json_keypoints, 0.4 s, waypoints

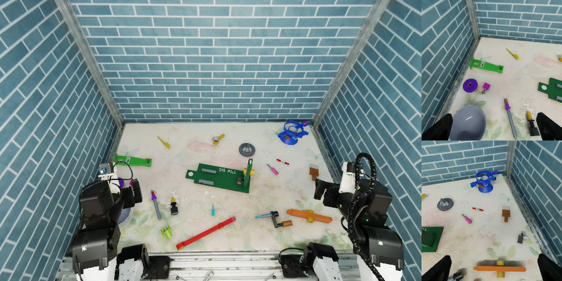R 193 -347 288, 84 -18 -52, -21 -98 0, 95. L 194 345 293, 84 18 -50, 20 -98 -2, 95. Camera -126 62 903, 64 -1 -77, -1 -100 1
{"right": {"points": [92.5, -325.2, 350.6, 204.9, -290.5, 288.4, 180.9, -402.9, 288.5]}, "left": {"points": [92.7, 323.5, 353.3, 205.6, 289.1, 292.0, 182.4, 401.7, 293.7]}}

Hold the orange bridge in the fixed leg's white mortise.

{"right": {"points": [86.1, -323.8, 355.8, 198.0, -287.9, 293.5, 175.0, -400.6, 293.2]}, "left": {"points": [85.9, 322.3, 357.0, 197.8, 285.2, 295.4, 175.8, 398.1, 294.7]}}
